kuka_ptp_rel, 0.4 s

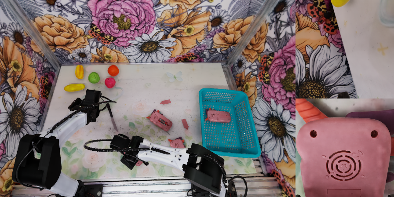R joints 67 117 81 -49 1 15, 159 60 20, 6 8 -100, 78 -62 -1, 85. L joints -10 100 58 -20 -55 35, 390 371 110, 42 76 -50, -27 -42 -86, 0. Camera 31 6 843, 48 -2 -88, -3 -100 1

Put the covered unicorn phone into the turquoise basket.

R: PTP_REL {A1 0.10, A2 0.05, A3 -0.01, A4 -0.01, A5 0.08, A6 0.08}
R: GRIP(85.8)
